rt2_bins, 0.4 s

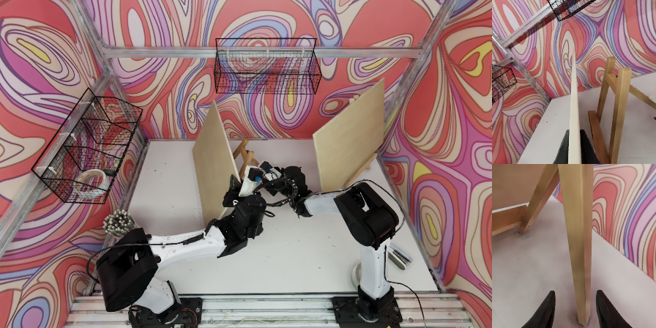R 464 -9 96, 76 57 -31, 65 -68 35, 42. L 322 101 258, 96 28 -5, 23 -86 -46, 8. Camera -130 62 879, 64 0 -77, -1 -100 -1

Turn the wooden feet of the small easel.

0 128 128 128 128 128 128 139 121 145 154 110 124 129 255
